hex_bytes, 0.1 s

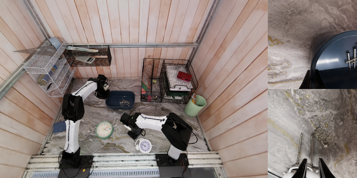R 9 857 276, 1 100 0, 63 0 78, 20. L -235 827 576, 18 98 12, 98 -18 -5, 5. Camera 882, 0 77 63, 100 1 0

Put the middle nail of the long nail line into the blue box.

800800800800800800C2D800800800800800800FFF
